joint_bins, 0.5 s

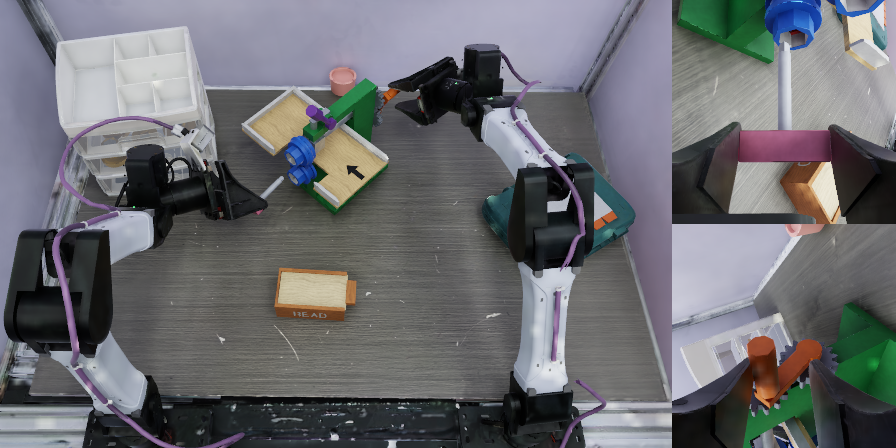R joints 6 131 107 -9 -28 71, 597 -131 158, 68 55 -48, -36 -32 -88, 40. L joints -2 100 48 20 55 -18, 380 147 122, 46 -84 -30, -51 -52 68, 64. Camera -153 4 980, 49 -1 -87, -1 -100 0

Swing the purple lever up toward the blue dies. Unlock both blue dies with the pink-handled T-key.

133 72 84 100 160 98 115 113 126 122 120 102 202 148
